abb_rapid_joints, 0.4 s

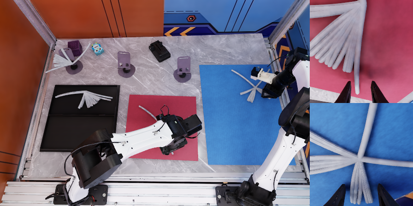R joints -23 139 115 -65 -3 -76, 440 -482 17, 6 6 -100, 81 -59 1, 50. L joints -61 120 86 -55 0 -85, 188 -41 28, 1 -3 -100, 41 -91 3, 32. Camera 18 4 863, 40 3 -92, 1 -100 -2
T_ROB_R: MoveAbsJ [-23.1,139.2,115.4,-65.3,-3.4,-76.3], vmax, fine, tool0;
T_ROB_R: g_MoveTo 50.0;
T_ROB_L: MoveAbsJ [-61.0,120.1,86.3,-55.0,0.3,-85.5], vmax, fine, tool0;
T_ROB_L: g_MoveTo 31.7;

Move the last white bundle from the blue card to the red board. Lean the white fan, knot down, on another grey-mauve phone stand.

T_ROB_R: MoveAbsJ [-23.0,139.0,114.6,-64.7,-3.5,-76.3], vmax, fine, tool0;
T_ROB_L: MoveAbsJ [-61.0,121.0,84.9,-54.1,0.4,-85.0], vmax, fine, tool0;
T_ROB_L: g_MoveTo 32.5;
